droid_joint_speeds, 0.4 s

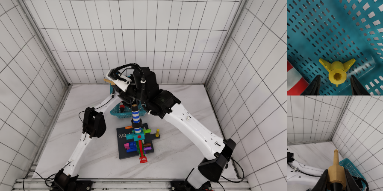R joints 46 91 103 -27 -6 -25, 323 57 437, 59 76 -26, 79 -48 38, 26. L joints -32 152 147 -69 0 1, 483 12 46, 20 -13 -97, -54 -84 0, 48. Camera -123 -60 886, 65 0 -76, 0 -100 0

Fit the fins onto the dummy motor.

[0.00, 0.00, 0.00, 0.00, 0.00, 0.00, 0.85, 0.00, 0.01, -0.06, 0.05, 0.00, 0.01, 0.49]
